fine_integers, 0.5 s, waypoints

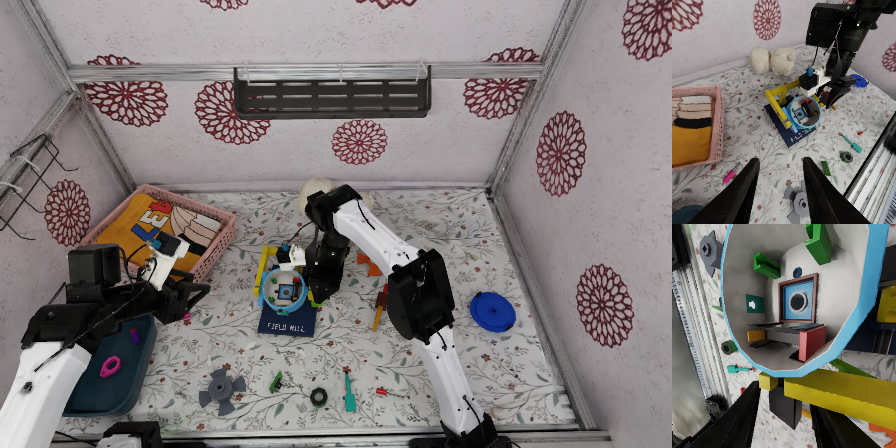R 321 -25 125, -30 25 -92, 94 -10 -34, 47. L 260 212 259, 59 -56 -57, -62 -78 12, 45. Camera -136 -55 900, 65 -1 -76, -2 -100 0
32085,-2485,12538,-20768,-17872,888,4710,26024,21236,25940,23615,-7416,11571,4470

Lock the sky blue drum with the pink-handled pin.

32440,-2913,12932,-20122,-18215,-2112,5624,28940,24331,21248,25418,-9979,10520,4476
